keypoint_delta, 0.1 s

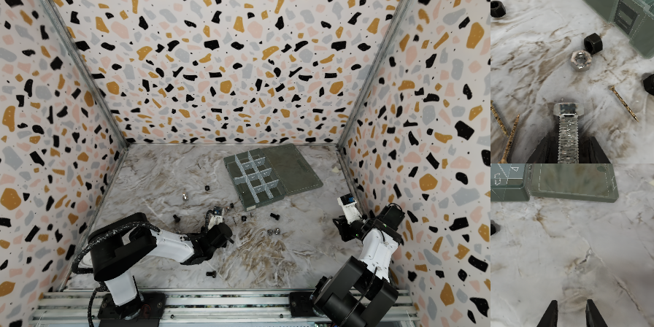R 346 760 382, -24 69 68, 94 -1 35, 25. L -95 866 401, 14 65 75, 98 0 -19, 32. Camera 883, 1 76 65, 100 -1 0

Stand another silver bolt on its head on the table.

R500500500504500502496500499 L500500500496501502504501500
